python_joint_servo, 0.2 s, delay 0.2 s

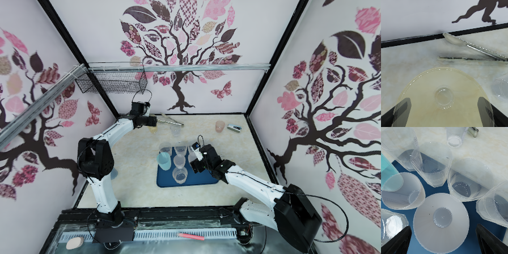R joints 37 71 35 -11 0 0, 268 -103 110, 56 42 -72, 60 -80 -1, 87. L joints -11 117 96 -25 1 1, 546 210 153, 68 -12 -73, -19 -98 -1, 82. Camera -61 -59 800, 64 -1 -77, -2 -100 0
right.servo_j([0.651, 1.232, 0.619, -0.186, 0.003, 0.006])
right.gripper.move(0.087)
left.servo_j([-0.191, 2.045, 1.668, -0.434, 0.022, 0.012])
left.gripper.move(0.082)

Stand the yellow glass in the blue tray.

right.servo_j([0.566, 1.125, 0.707, -0.388, -0.038, -0.039])
left.servo_j([-0.277, 1.820, 1.571, -0.566, 0.041, 0.029])
left.gripper.move(0.059)
